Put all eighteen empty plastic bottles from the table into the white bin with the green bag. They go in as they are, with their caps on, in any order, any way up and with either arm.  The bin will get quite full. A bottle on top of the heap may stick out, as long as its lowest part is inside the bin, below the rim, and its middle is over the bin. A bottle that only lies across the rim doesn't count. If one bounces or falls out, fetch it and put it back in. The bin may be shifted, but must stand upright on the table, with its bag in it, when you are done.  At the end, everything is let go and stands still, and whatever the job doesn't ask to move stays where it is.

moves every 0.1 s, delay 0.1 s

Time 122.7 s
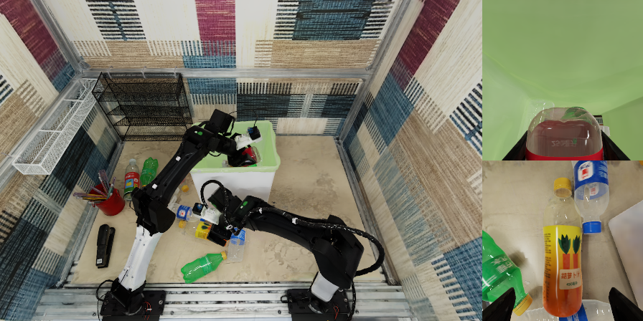C553 R476704332455588515531499595090 L511670387575564516514508401080

L508514499501503501500
L508513499
L509514499
L507508498
L506506500
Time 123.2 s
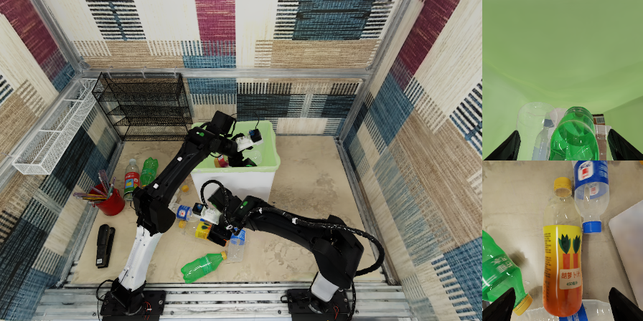C553 R476704332456588515531499595090 L513671386575565515512509401080

L503506500
L500503501
L500503501
L499502500
hold
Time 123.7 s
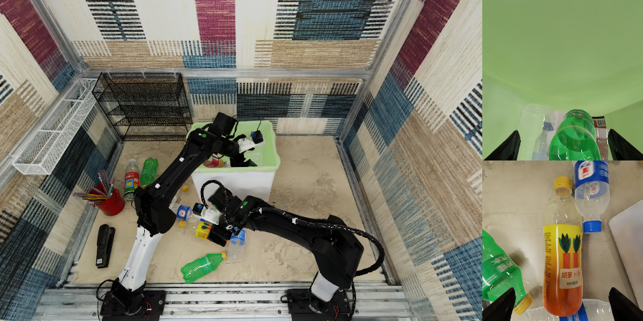C553 R477704332456588515531500595090 L513673386575565515511510401080

hold
hold
hold
hold
hold
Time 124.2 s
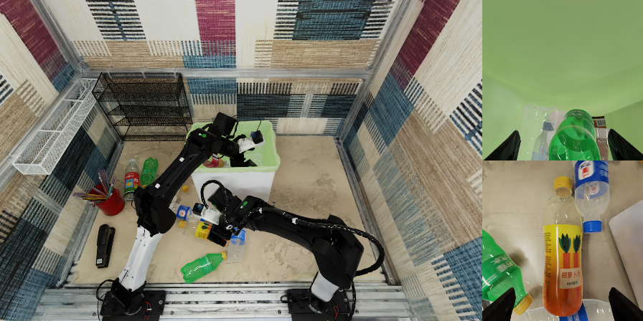C553 R477704332456588515531500595090 L513673386575565515511509401080

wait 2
L501498499502503500500
L501495499505505500500
R495507501 L501488499514512499500
R491514503500499500500 L502481499521517497500
R482529507500498500500 L500469499529522495500
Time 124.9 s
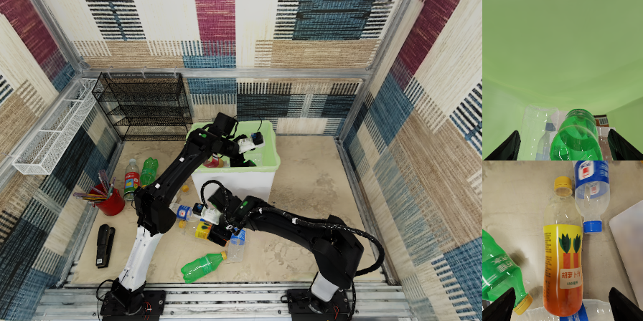C553 R476704332455588515531500595090 L514673386575564514503518402080

R473545510500497500500 L496457500535525493500
R469555510 L481433503538523488500
R468553509 L467413505539519484500
R471538506502498503500 L450404500526508482500
R476526505503498503500 L441404494514500481500
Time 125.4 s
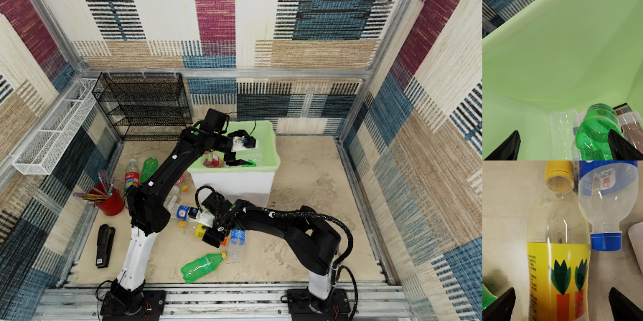C553 R469721335458590512529501596090 L506661390584551516486549414080

R481515504503499503493 L438417479498492483500
R485512503502499502493 L438431467486487485500
R488511502502499502473 L440449455477483488500
R489511501501499501477 L441460449472480491500
R492508501501499501460 L440477444469479494500
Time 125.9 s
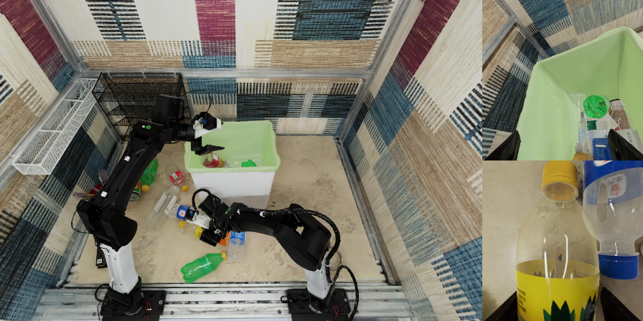C553 R466724336455588513529500596062 L480638382587542527510539408080

R494507500501499500468 L439489442468478496500
R494499499501499500477 L438508442468477498500
R494491499501499500477 L438520443469476500500
R494468499501500500477 L438533449472475504500
R495445499502500501490 L438540455475475506500
